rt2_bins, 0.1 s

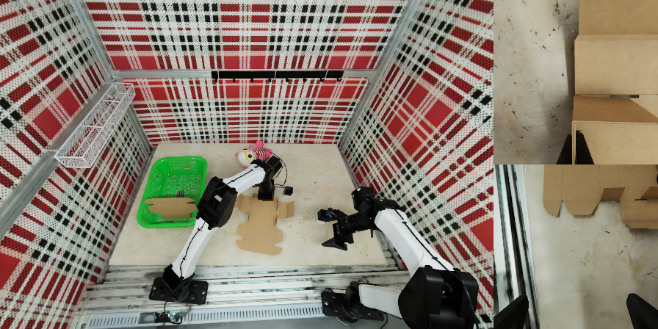R 209 -212 128, 4 57 -82, 100 -9 -1, 86. L 401 -15 28, 5 -25 -97, -99 10 -8, 1. Camera -119 70 855, 66 3 -75, 7 -100 2

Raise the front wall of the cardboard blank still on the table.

0 128 128 128 128 128 128 1 129 128 128 129 126 128 255
